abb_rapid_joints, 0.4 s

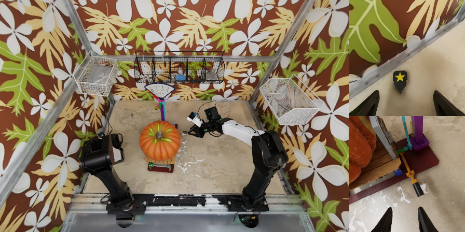R joints 24 105 70 -20 -33 -23, 371 -38 121, 21 69 -69, 87 -45 -19, 35. L joints 20 104 25 45 -26 -17, 332 500 35, 56 66 -50, 77 -64 1, 75. Camera -118 66 881, 63 0 -78, 0 -100 0
T_ROB_R: MoveAbsJ [24.3,104.6,70.2,-20.3,-32.7,-23.2], vmax, fine, tool0;
T_ROB_R: g_MoveTo 35.2;
T_ROB_L: MoveAbsJ [19.6,104.0,25.1,45.4,-26.0,-17.3], vmax, fine, tool0;
T_ROB_L: g_MoveTo 74.6;

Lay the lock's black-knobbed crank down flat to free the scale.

T_ROB_R: MoveAbsJ [24.8,106.4,68.6,-15.2,-28.4,-44.6], vmax, fine, tool0;
T_ROB_R: g_MoveTo 35.1;
T_ROB_L: MoveAbsJ [20.4,106.1,25.7,46.4,-28.6,-19.2], vmax, fine, tool0;
T_ROB_L: g_MoveTo 75.1;
